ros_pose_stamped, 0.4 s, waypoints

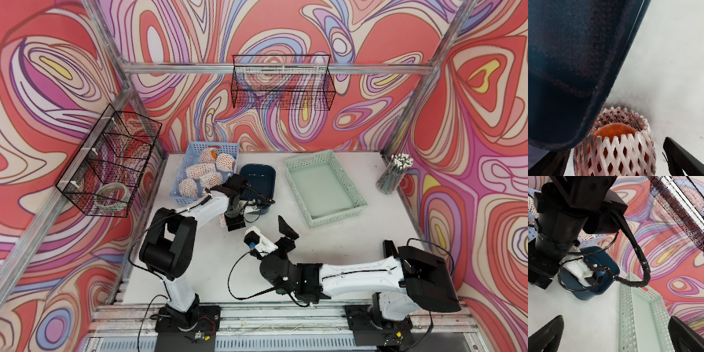R 213 44 212, 97 20 -14, 24 -72 65, 91. L 351 179 50, 29 3 -96, -92 -27 -29, 87. Camera -130 63 885, 63 0 -77, -1 -100 0
right_pose: {position: {x: 0.2130, y: 0.0437, z: 0.2123}, orientation: {x: 0.677, y: 0.333, z: 0.635, w: 0.165}}
right_gripper: {position: 0.0912}
left_pose: {position: {x: 0.3505, y: 0.1790, z: 0.0501}, orientation: {x: -0.790, y: 0.595, z: -0.110, w: 0.099}}
left_gripper: {position: 0.0868}

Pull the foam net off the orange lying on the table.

right_pose: {position: {x: 0.2125, y: 0.0439, z: 0.2120}, orientation: {x: 0.677, y: 0.335, z: 0.634, w: 0.165}}
left_pose: {position: {x: 0.3526, y: 0.1868, z: 0.0384}, orientation: {x: -0.794, y: 0.589, z: -0.104, w: 0.107}}
left_gripper: {position: 0.0867}
